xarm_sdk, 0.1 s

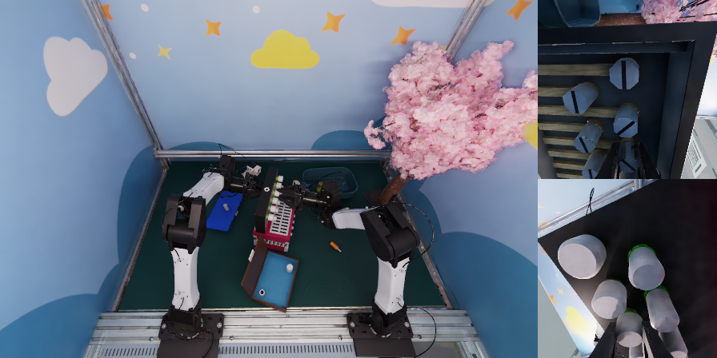R 399 13 195, 22 98 1, -37 9 -93, 24. L 411 60 200, -13 -99 -10, -2 -10 99, 16. Camera -131 65 903, 65 -1 -76, -1 -100 1
right.set_servo_cartesian([398.6, 13.1, 195.5, -89.4, 22.1, -12.4])
right.set_gripper_position(214)
left.set_servo_cartesian([410.7, 60.3, 199.6, 96.0, -0.6, -7.6])
left.set_gripper_position(145)

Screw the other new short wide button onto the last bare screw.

right.set_servo_cartesian([399.5, 11.8, 196.8, -89.3, 21.9, -12.6])
right.set_gripper_position(0)
left.set_servo_cartesian([408.6, 59.2, 198.7, 97.1, -33.0, -11.5])
left.set_gripper_position(101)
